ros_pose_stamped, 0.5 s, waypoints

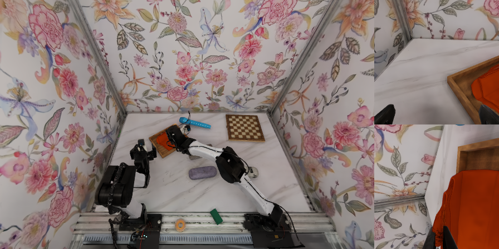R 494 196 93, 82 42 -40, -32 -25 -92, 9. L 373 338 92, 94 22 -25, 21 -98 -8, 94. Camera -131 71 883, 65 1 -76, 0 -100 -1
right_pose: {position: {x: 0.4944, y: 0.1960, z: 0.0928}, orientation: {x: -0.729, y: 0.408, z: -0.304, w: 0.457}}
right_gripper: {position: 0.0087}
left_pose: {position: {x: 0.3730, y: 0.3384, z: 0.0924}, orientation: {x: -0.787, y: -0.057, z: -0.607, w: 0.095}}
left_gripper: {position: 0.0938}

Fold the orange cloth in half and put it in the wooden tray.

right_pose: {position: {x: 0.5026, y: 0.2025, z: 0.0901}, orientation: {x: -0.733, y: 0.414, z: -0.295, w: 0.452}}
right_gripper: {position: 0.0000}
left_pose: {position: {x: 0.3730, y: 0.3384, z: 0.0926}, orientation: {x: -0.787, y: -0.057, z: -0.607, w: 0.095}}
